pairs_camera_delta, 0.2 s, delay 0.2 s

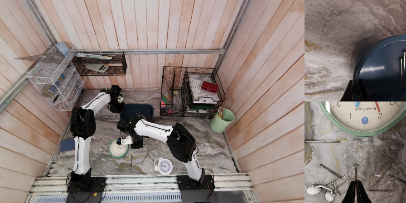R -87 268 825, 1 63 77, -10 -77 63, 2. L -230 81 1005, 19 53 83, 98 -8 -18, 5. Camera 882, -1 -63 -77

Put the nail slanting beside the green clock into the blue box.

R: position x=+5 y=-57 z=+30 rotation rx=+4.4 ry=+4.2 rz=+11.2 grip=-2 | L: position x=-1 y=+3 z=+2 rotation rx=-0.4 ry=-1.1 rz=+0.0 grip=-5
